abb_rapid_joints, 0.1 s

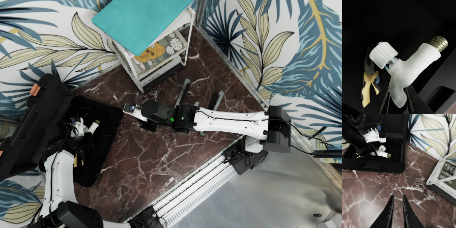R joints 43 101 78 -17 4 -1, 374 36 182, 58 48 -66, 66 -75 4, 19. L joints 0 117 86 -41 4 19, 450 294 49, 28 -7 -96, -33 -94 -3, 25. Camera 177 24 814, 20 -16 -97, -56 -83 2
T_ROB_R: MoveAbsJ [42.9,101.3,77.6,-16.6,3.9,-1.0], vmax, fine, tool0;
T_ROB_R: g_MoveTo 19.3;
T_ROB_L: MoveAbsJ [0.1,117.5,86.0,-41.2,3.5,19.2], vmax, fine, tool0;
T_ROB_L: g_MoveTo 25.5;

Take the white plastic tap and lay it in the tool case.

T_ROB_R: MoveAbsJ [43.5,103.7,79.3,-19.8,5.3,2.2], vmax, fine, tool0;
T_ROB_R: g_MoveTo 18.6;
T_ROB_L: MoveAbsJ [0.3,118.5,84.7,-36.2,3.3,20.1], vmax, fine, tool0;
T_ROB_L: g_MoveTo 0.0;
